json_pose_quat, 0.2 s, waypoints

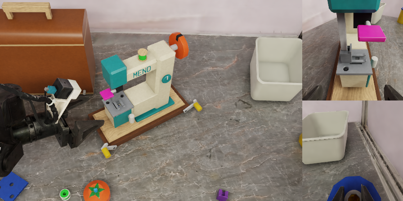R 329 -458 97, 95 -15 -28, -17 -99 -2, 21. L 353 113 113, 51 -82 -26, -85 -52 0, 75. Camera -29 0 681, 59 -4 -81, -2 -100 4
{"right": {"position": [0.329, -0.458, 0.097], "rotation": [0.043, 0.797, -0.072, 0.599], "gripper": 0.021}, "left": {"position": [0.353, 0.113, 0.113], "rotation": [0.294, 0.693, -0.389, 0.531], "gripper": 0.075}}

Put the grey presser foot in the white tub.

{"right": {"position": [0.312, -0.453, 0.111], "rotation": [0.035, 0.802, -0.072, 0.592], "gripper": 0.024}, "left": {"rotation": [0.294, 0.694, -0.388, 0.530], "gripper": 0.076}}
